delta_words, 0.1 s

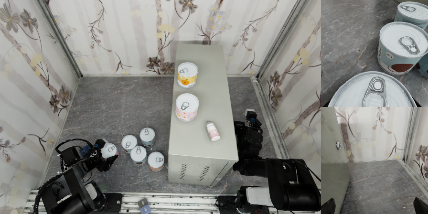R 353 762 465, 14 8 99, 99 3 -15, 94. L -265 885 341, 57 50 65, 76 -2 -65, 74. Camera 926, -2 83 56, 100 2 0

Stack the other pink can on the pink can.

R right 0 tipaway 0 L right 1 up 4 near 2 tipnear 1 tipright 1 close 16
